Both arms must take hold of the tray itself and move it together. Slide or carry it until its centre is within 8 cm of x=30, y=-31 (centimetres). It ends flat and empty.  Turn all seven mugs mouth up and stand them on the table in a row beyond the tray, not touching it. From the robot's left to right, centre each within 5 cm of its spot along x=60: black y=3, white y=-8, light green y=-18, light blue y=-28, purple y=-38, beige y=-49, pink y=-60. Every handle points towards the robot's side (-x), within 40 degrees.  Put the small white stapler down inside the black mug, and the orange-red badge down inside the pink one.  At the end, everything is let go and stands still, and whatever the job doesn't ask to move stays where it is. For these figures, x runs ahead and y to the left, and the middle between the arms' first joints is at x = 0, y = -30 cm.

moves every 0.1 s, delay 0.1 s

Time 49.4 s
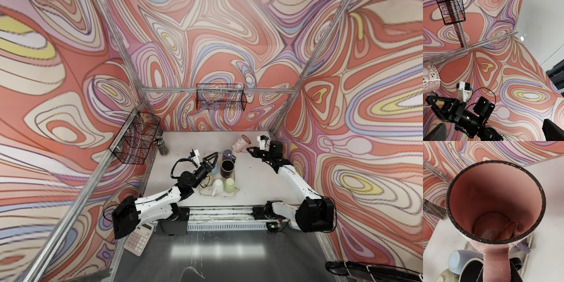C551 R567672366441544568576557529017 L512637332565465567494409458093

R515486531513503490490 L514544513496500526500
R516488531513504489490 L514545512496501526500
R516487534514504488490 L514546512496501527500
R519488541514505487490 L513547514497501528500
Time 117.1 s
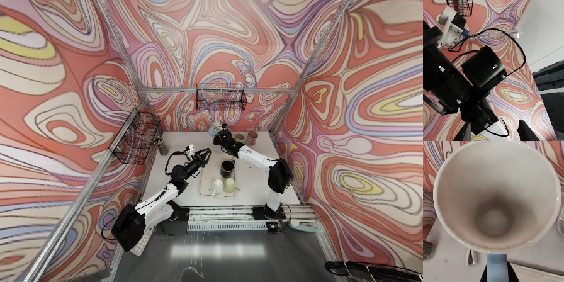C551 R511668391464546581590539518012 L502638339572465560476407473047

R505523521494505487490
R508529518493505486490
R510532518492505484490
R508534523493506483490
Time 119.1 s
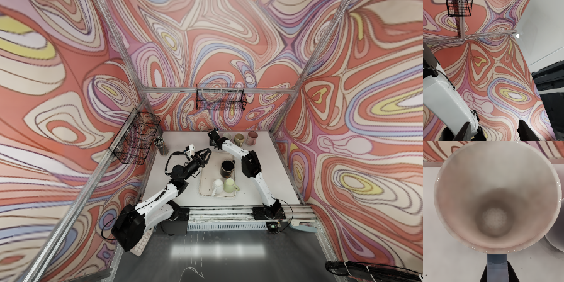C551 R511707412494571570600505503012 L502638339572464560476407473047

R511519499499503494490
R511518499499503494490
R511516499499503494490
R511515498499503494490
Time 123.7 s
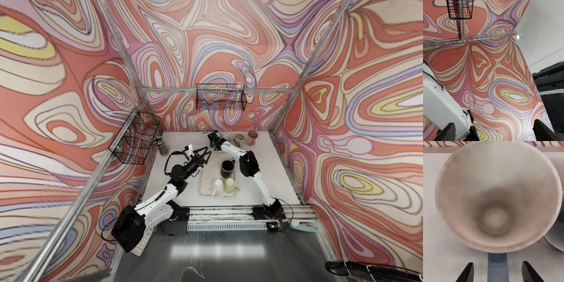C551 R514715413500573569600500500046 L500639340571466561478406473076

R501497495 L489536523488499523500
R501491491 L490536524487500525500
R502478483 L493534521488502525500
R504466477 L493535520488502524500
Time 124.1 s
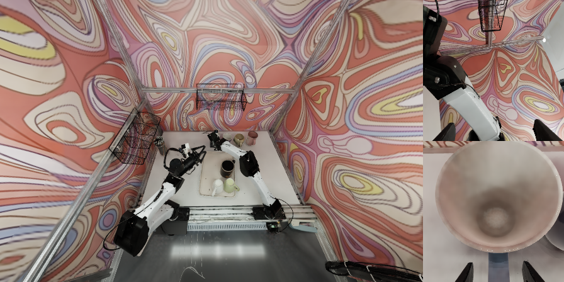C551 R514715412499573568600501500046 L494648348572487568498401483076

R504460475 L496533515489503520500
R506455471497503501500 L494535516488502521500
R512460466494506502500 L491535519488501523500
R514475471493506500500 L493524515491501518500
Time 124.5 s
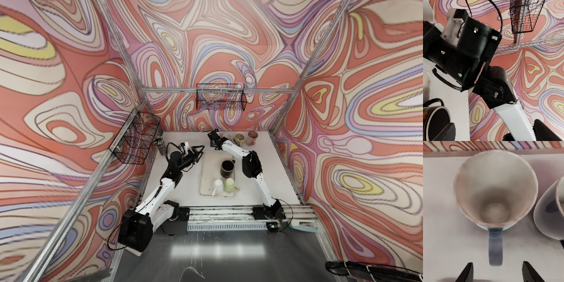C551 R514706407499574567600502499046 L491658354572509569518402495076

R522487467489510501500 L491527515491501519500
R527495462485513503500 L489531516489501521500
R523498467486511502500 L492523514492501517500
R527495465485512503500 L490526515491501518500
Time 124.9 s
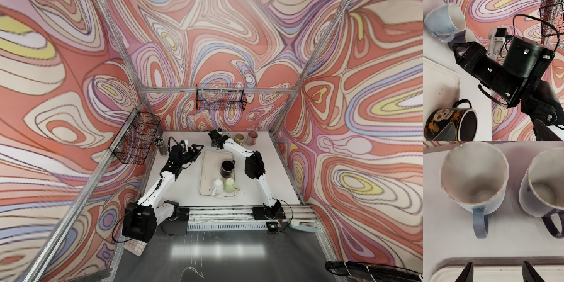C551 R518703401502578562599505491046 L488665360568526568533406503076

R529494462483514504500 L487531516490500521500
R526492468487511503500 L488523515492499517500
R530492465485513504500 L485527517491498519500
R533495461483515504500 L483531517489498522500
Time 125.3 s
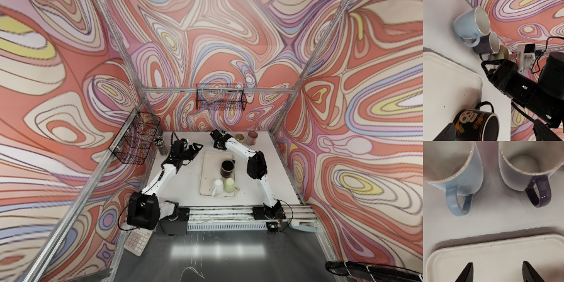C551 R523703393504587550597508477046 L484673365562544565549414512076

R527497466485512503500 L485523516491498518500
R530497463484513503500 L483527516490498520500
R531497460482515504500 L480531516489498522500
R527497464485511502500 L484524514491499518500
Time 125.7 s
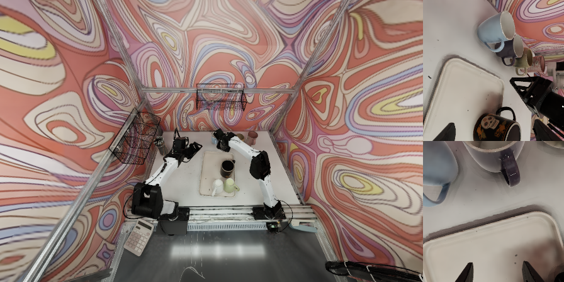C551 R530702386505592538592510463046 L481681371552559561563425519076

R529494463484513503500 L482529515490498520500
R531495458482514504500 L480532515488498522500
R526496463484511502500 L484523513491498518500
R529496460482512503500 L483528514489498520500
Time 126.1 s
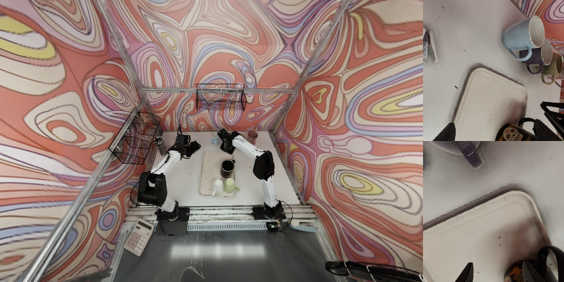C551 R536702379504597525586509450046 L476688378540572557574438526076

R530496457481514504500 L480531513488498522500
R525497461483511502500 L484524512490499518500
R525495463485510502500 L482529511488498520500
R521495464485509502500 L481531510487498522500
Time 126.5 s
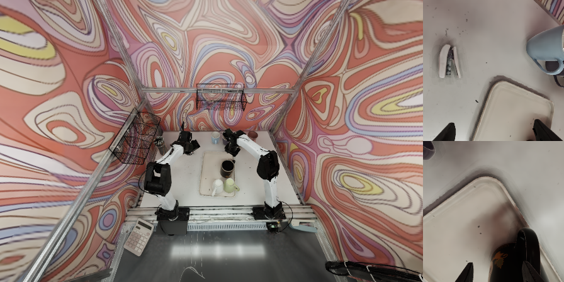C551 R542702373502599513579506439046 L472695384528580553581451532076

R518497467487507501500 L484524510489499518500
R514496473490504500500 L485526507488499519500
R512496478492502499500 L486525503488499518500
R510496479493501498500 L486523506489499518500
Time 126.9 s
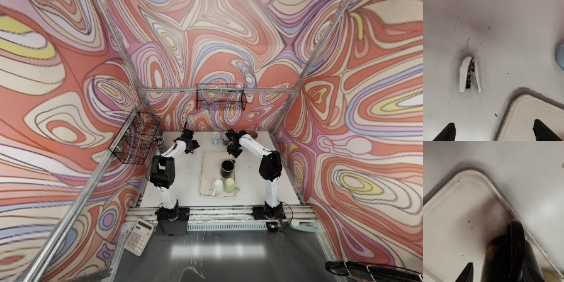C551 R545702369498600506574505433046 L467703389512588546587469538076

R511496481494501498500 L489520501490500515500
R511496481494500498500 L489519498490500514500
R511496482494500497500 L491515497491500513500
R510496483495500497500 L492514499491500512500
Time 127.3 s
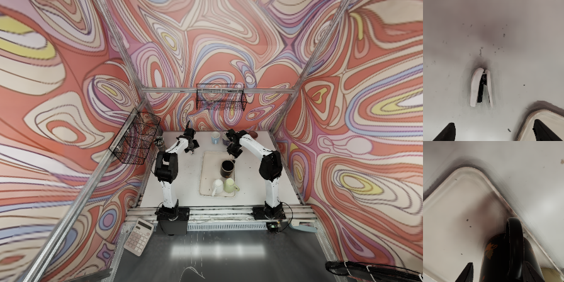C551 R546702368498600504573504432046 L464708393502591541589480540076

R509496485496500498500 L493514497491500511500
R506497489497500498500 L493514496491500511500
R504499494 L493514495491500510500
R501501498 L495511494492500509500
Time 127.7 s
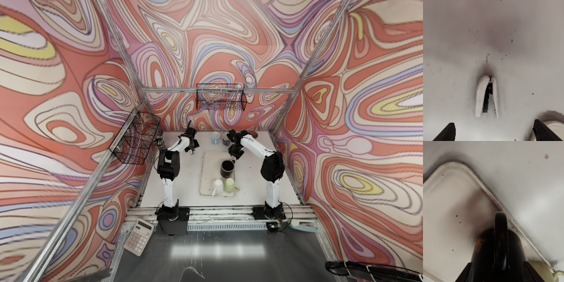C551 R548700364500600501573501432046 L463710395495592538590488541076

L495510494493500508500
R500502501 L496510493493500508500
R500502501 L497509493493501507500
R500502501 L498508493493501507500
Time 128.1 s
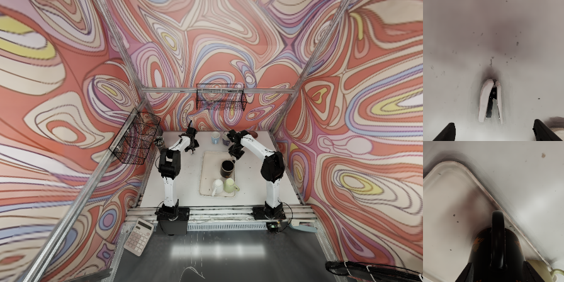C551 R548700364500600500573500432046 L462711396492593537590491542076

R500502501 L498507491494501506500
R500502501 L498507491494501506500
R500502501 L499507491494501505500
R500502501 L499507491494501505500
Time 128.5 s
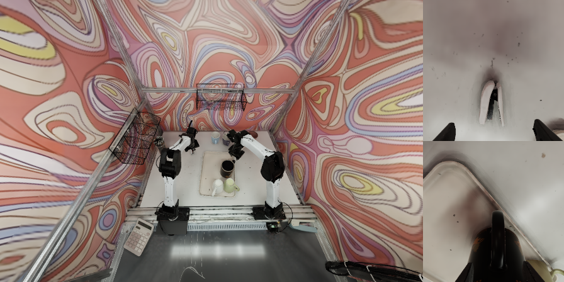C551 R548700364500600500573500432046 L461712396490593536590493542076

R500501502 L499506492495500504500
R500501502 L498504494496500503500
L498502496498500502500
L498500499
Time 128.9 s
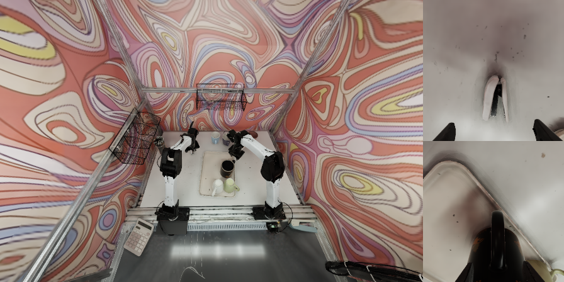C551 R548700364500600500573500432046 L461713394487594532591498542076

hold
hold
hold
R500507501 L501501502500503499500
R500513501 L502502502500506499500
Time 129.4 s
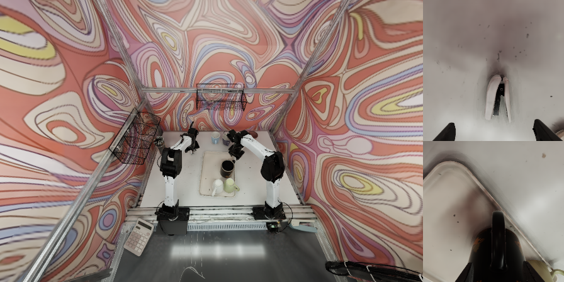C551 R548700364500600500573500432046 L461713394487594531591499541076

R501528500 L503506505500511499500
R501536500 L505509507500515499500
R501531502 L506510507500514498500
R499525505 L506517508500512498500
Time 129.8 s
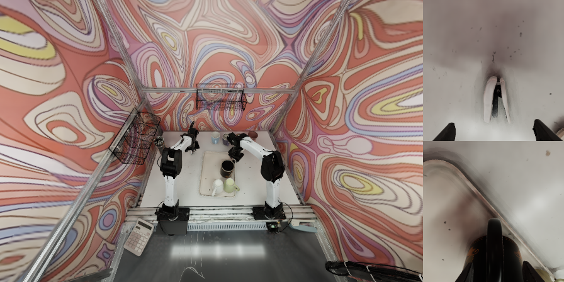C551 R549708363501600499573499432046 L462714395488594532595501532076

R498522506 L504521508500509497500
R499522503 L502522508500507497500
R499517502 L500521507500505497500
R500511502 L499518505500503497500
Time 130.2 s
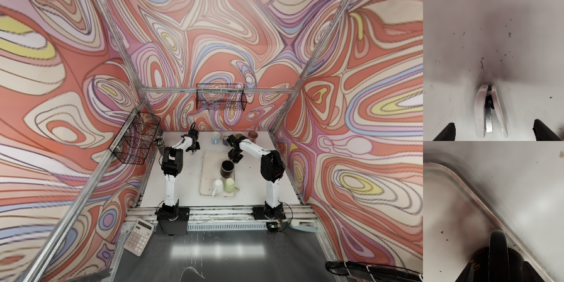C551 R549713364500600501573501431046 L463719397491594533597501523076

R500507501 L499517504500501497500
R501506499 L499516503500501497500
R501506498 L499516502500500497500
R501506498 L499515502500500497500
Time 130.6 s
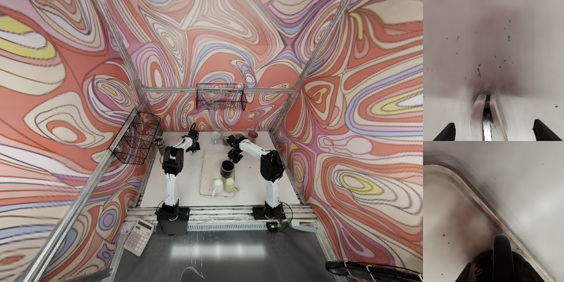C551 R548714364499600502573502431046 L463722399491594534598501521076

R501506498 L499514501500500497500
R501504498 L498513500499500497500
R501502499 L498512499499500497500
L498510498499500497500
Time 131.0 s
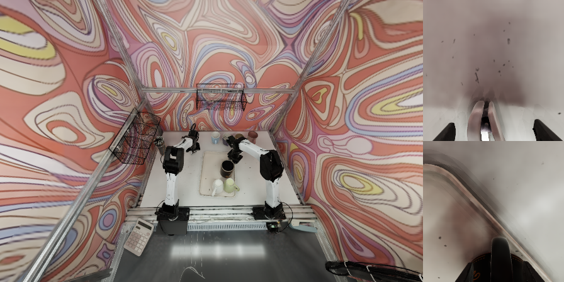C551 R548716364500600500573500431046 L463724400491594534598501521076

L499508498499500497500
L499507498499500497500
L499507498499500497500
L499507498499500497500
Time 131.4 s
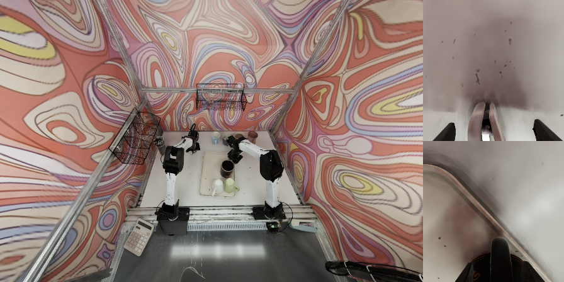C551 R548716364500600500573500431046 L463724400491594534598501521076

L499507497499500497500
L500505498
R500500499499500500460 L501503499500500499460
R500500499499500500460 L501500501501500499460
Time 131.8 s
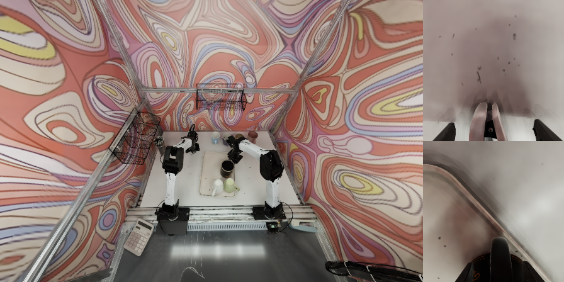C551 R548716364500600500573500431036 L462726399494594533598499521067

R500500499499500500475 L501500500500500500460
R499500500500500500486 L501499500500500500463
R499500500500500500486 L500499500500500500471
R499500500500500500486 L500499500500500500474
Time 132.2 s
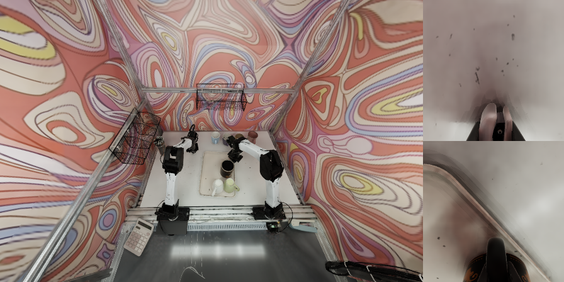C551 R549716364500600500573500432015 L462726399494594533598498521027

L500499500500500500474
L500499500500500500474
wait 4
R500495500 L500493499
R500491500 L500488499
R500474500 L501474496
R500458500 L502461492500500499490
R498447501502497503490 L506445483501500494490
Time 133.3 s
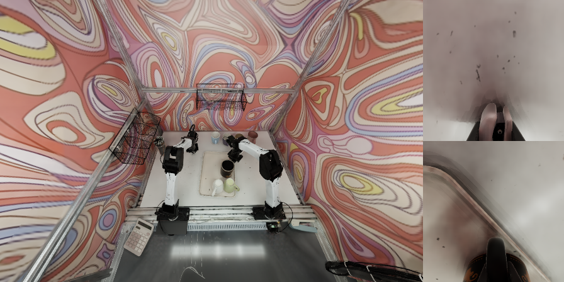C551 R549714364502600499573498432015 L462726398494595531598499521027

R494442500504494507490 L511430477504501490490
R493453497505490509490 L514427474505501487490
R491461496506487511490 L515438468503501486490
R489462498508486513490 L515453465500501485490
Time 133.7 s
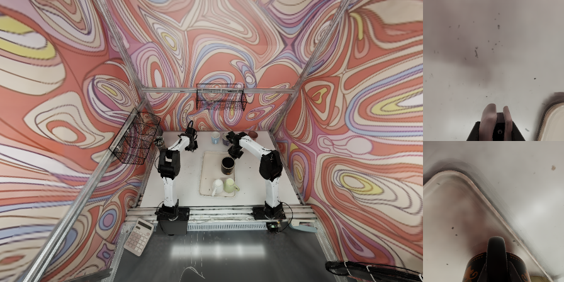C551 R549706367503600502575499434015 L464712393501594533598493519027

R489464498508489513490 L511472471498501488490
R487465500509488514490 L511472471498501488490
R486466501510487515490 L511466471500500487490
R484466503512486516490 L512459467500500486490
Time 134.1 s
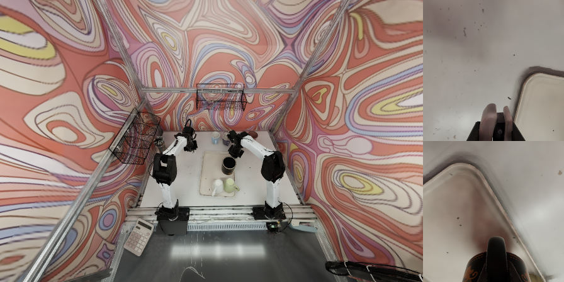C551 R548703366498600505583505444015 L468701384513594532597481518027

R485466503511488515490 L510462474502500488490
R484464504512488515490 L511462475502500488490
R483462505513487516490 L511465471500500487490
R482462504514485516490 L513463467499501486490
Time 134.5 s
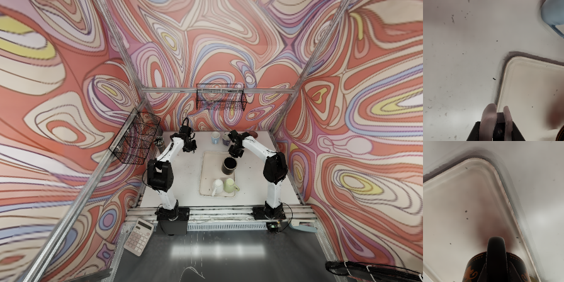C551 R546702367492599508588510453015 L470691378522592533594472516027

R484463503512488515490 L511467472500501488490
R483461504513487516490 L511465472500501487490
R482461504514487516490 L512466469499501486490
R481460504515485517490 L513464465499501485490
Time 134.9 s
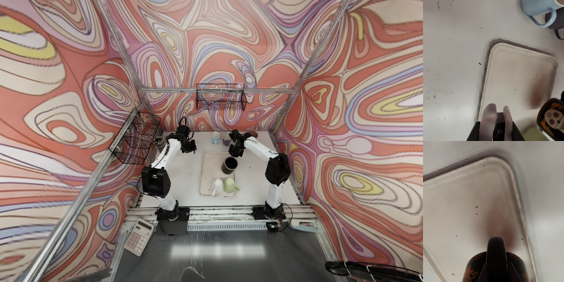C551 R544699367485598512592519465015 L474681369533589532591461515027

R482460504514488515490 L512468471499501487490
R481458505515487516490 L512467470500501487490
R480458505516487516490 L513466470499501486490
R480457504517485517490 L514461466499501485490
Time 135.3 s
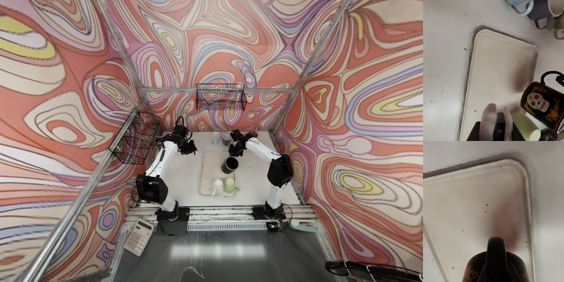C551 R543697368479597516594524475015 L476674362542585531587452515027

R481458504515488516490 L512466472500501487490
R480455504516487516490 L513464471500501486490
R480454505517487516490 L514461471501502485490
R479453504518485517490 L515456467501502484490
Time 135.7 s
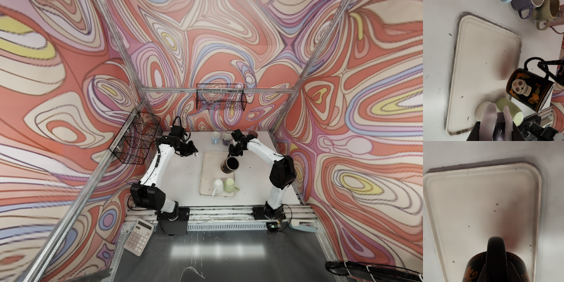C551 R540695368472594520595531489015 L479665353551581529581443515027

R481454503517487516490 L513460473502502486490
R480453504517487516490 L513458472502502486490
R480452504518486517490 L514457471501502485490
R479450504520485517490 L516454467501502483490
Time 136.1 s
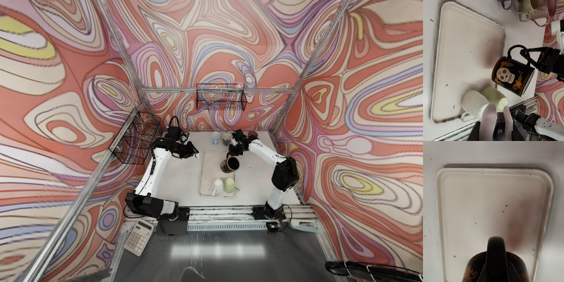C551 R538693368466591523594535501015 L482657346560575529574435514027

R480452503518487517490 L514460472502502486490
R480449503519487517490 L515459470502503485490
R479448503520486517490 L515457469501503485490
R478446502521485517490 L517454466501504483490
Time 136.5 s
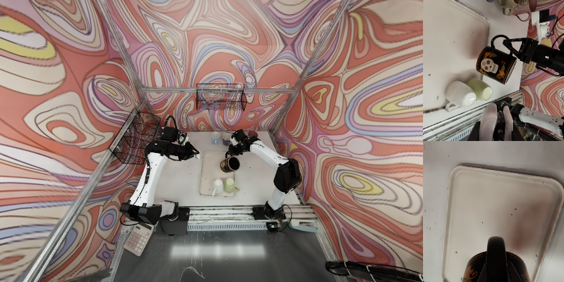C551 R537690367460588525592538513015 L483649340567569529568428514027

R480448503520487516490 L515459470502504485490
R479446503521487517490 L515459467502504485490
R479446501522486517490 L516458466501504484490
R478444500523485517490 L517454463501504483490
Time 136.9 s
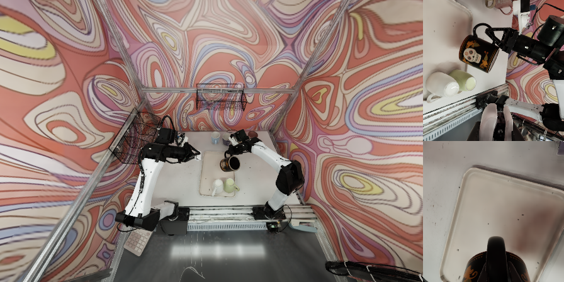C551 R534687367453584528588540526015 L487639331575560529558420514027

R479444501521487517490 L514460469502504486490
R478442501522486517490 L514459469502504485490
R478441500524485518490 L514458468501504485490
R478440498525484518490 L515456466501504484490
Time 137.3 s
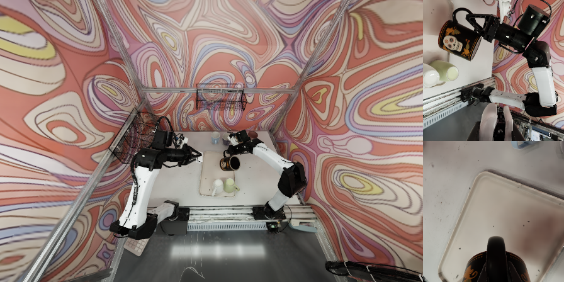C551 R533685366447580530583541538015 L490630323581551527550414514027

R477435496528482518490 L513456470503504484490
R475430495531479519490 L511460475504503486490
R473427493534478520490 L508469484503503489490
R473426491536477520490 L506476490504503492490
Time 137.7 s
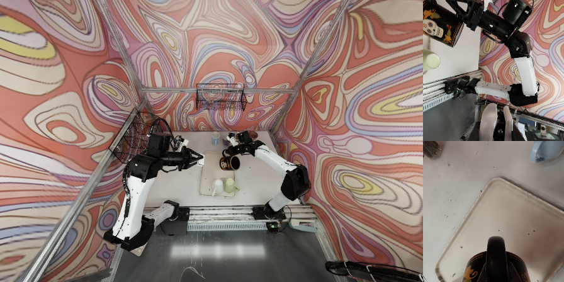C551 R531682365441574532577539551015 L492623316586544526542410514027

R476432493530482518490 L504481494504503494490
R476430491531481518490 L504484495505503495490
R475427489533480519490 L504484495505503495490
R476425485537479519490 L504484496505503495490
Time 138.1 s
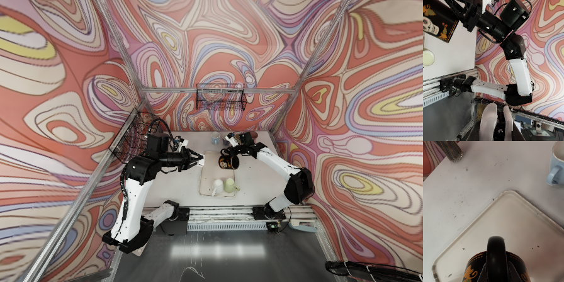C551 R528676363432565534565533568015 L493620314587541526539409514027

R478428487532482518490 L503485496505503496490
R479426487534482519490 L502489496504502497490
R482431491529485518490 L502495497502501498490
R482429486532484518490
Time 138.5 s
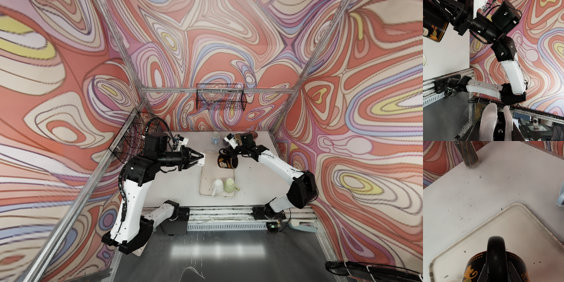C551 R525672360424556534554525580015 L494617313590537525535407510027

R482426482535482518490
R483427484533484518490 L499503501
R485430487528487517490 L500505502
R486428486531487517490 L500505502
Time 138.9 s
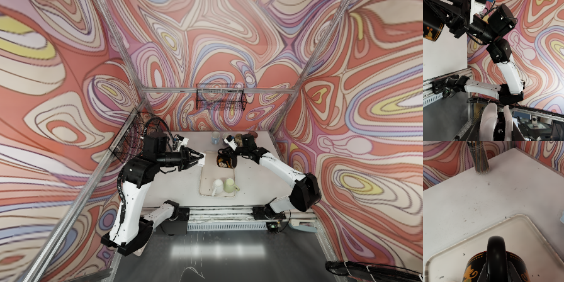C551 R523669358420550533546517587015 L494615312590535525534406508027

R485427480535484518490 L500505502
R487429481533485517490 L499503502
R488430484529488517490
R488427483532487518490
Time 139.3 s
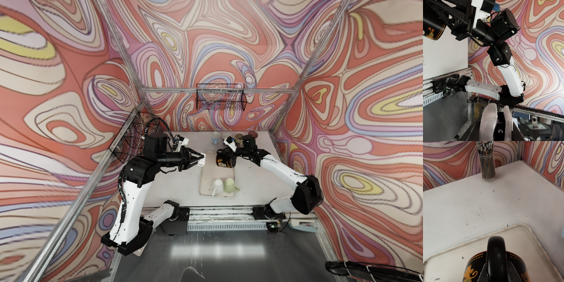C551 R521666355416544532539508592015 L494616312590536525534407509027

R488425477537485519490
R489428478534486518490
R491429482530488517490
R491426480534488518490
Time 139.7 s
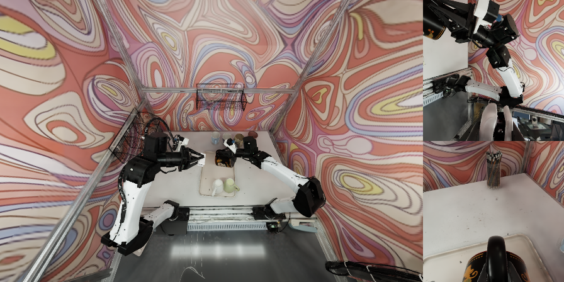C551 R520664353413538530533499595015 L494616312590536525534407509027

R493430482531489517490
R493426475536487518490
R493428478533488517490
R494430481530490517490
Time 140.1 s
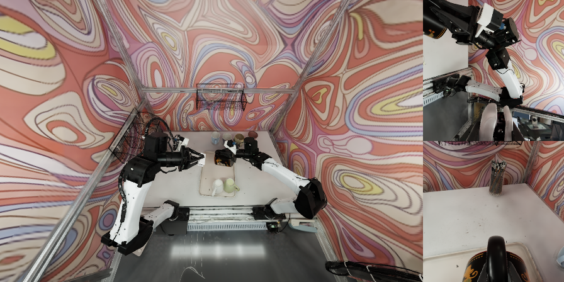C551 R519662351410533529528491596015 L494616312590536525535407510027

R494428477534488517490
R495426471539487519490
R496428472537488518490
R497429476532490517490
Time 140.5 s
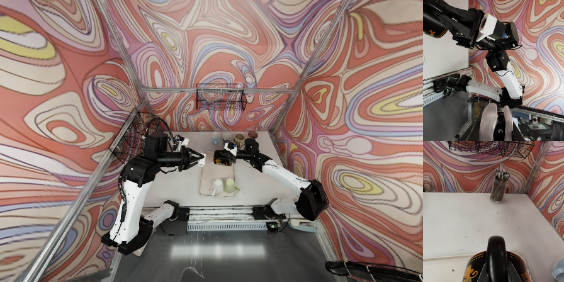C551 R518659348407526527522480595015 L494617312590536525535407510027

R497427476534490518490
R498431478532491517490
R498430474535490518490
R499430473535489518490
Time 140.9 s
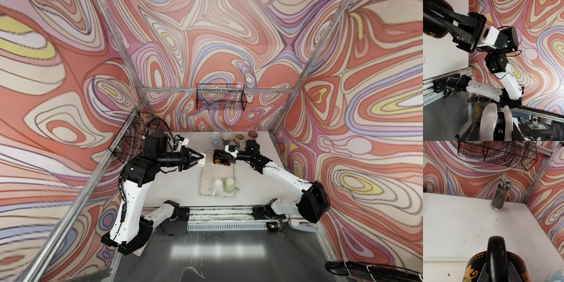C551 R517657345406522525518472594015 L494617312590536525535407510027

R500431475533491518490
R501432478530492517490
R501432477531492517490
R501433475532492517490
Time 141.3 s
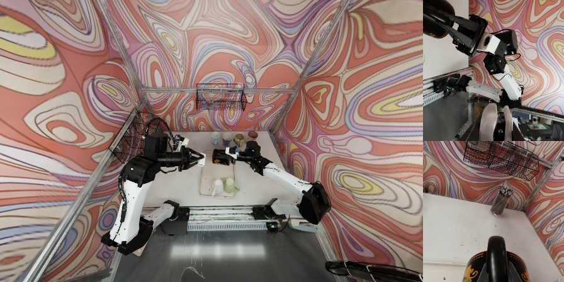C551 R516655343404517523516465592015 L494617312590536525535407510027

R502433473533492517490
R502433472533491517490
R503432473534492518490
R503432474533492518490
